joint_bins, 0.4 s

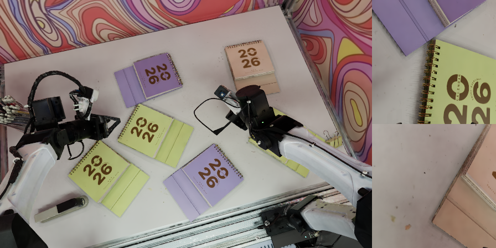R joints 18 88 46 -10 17 -30, 375 -238 81, 66 -10 -75, 47 -73 51, 64. L joints -4 109 71 -26 39 9, 419 172 79, 30 -66 -69, -46 -73 51, 49. Camera 142 4 790, 28 -7 -96, -25 -97 0

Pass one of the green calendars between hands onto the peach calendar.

153 112 85 192 140 89 165 130 129 129 126 128 133 129
